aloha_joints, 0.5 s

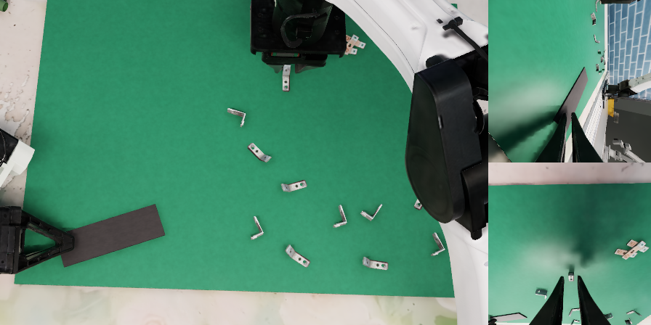R joints 24 133 110 -69 0 25, 406 -130 32, -3 -1 -100, -4 -100 1, 19. L joints -9 88 19 2 56 -14, 194 131 19, 7 -85 -52, -18 -52 83, 7. Camera 1 -3 854, 32 -8 -94, -4 -100 7
[-0.160, 1.537, 0.337, 0.036, 0.971, -0.252, 0.07, 0.415, 2.314, 1.928, -1.205, 0.004, 0.442, 0.20]

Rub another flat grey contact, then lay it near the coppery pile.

[-0.162, 1.538, 0.326, 0.048, 0.955, -0.262, 0.08, 0.537, 2.041, 1.591, -1.127, 0.009, 0.080, 0.25]
